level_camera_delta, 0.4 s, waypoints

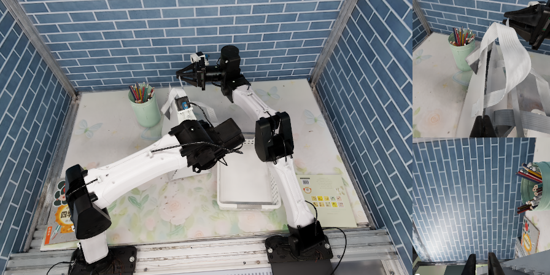R -101 594 658, -100 -2 -6, -2 100 -4, 12. L -72 575 415, -34 48 81, 92 1 39, 2. Camera 860, -1 83 55, 100 1 0

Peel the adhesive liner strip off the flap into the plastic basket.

R500497499501500500496 L501500500500500500498
